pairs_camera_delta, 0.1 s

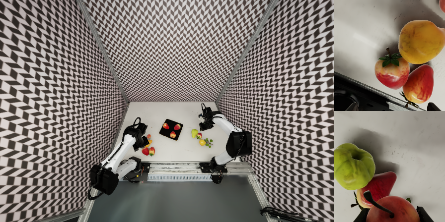R 335 166 860, 0 57 82, 96 -23 16, 43. L -198 286 755, 1 63 78, 86 -41 31, 68. Camera 882, -1 -63 -78

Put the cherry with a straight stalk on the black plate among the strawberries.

R: position x=-30 y=-1 z=-14 rotation rx=-0.4 ry=+1.8 rz=+2.3 grip=-4 | L: position x=+0 y=+0 z=+0 rotation rx=-0.1 ry=+0.0 rz=+0.0 grip=+1
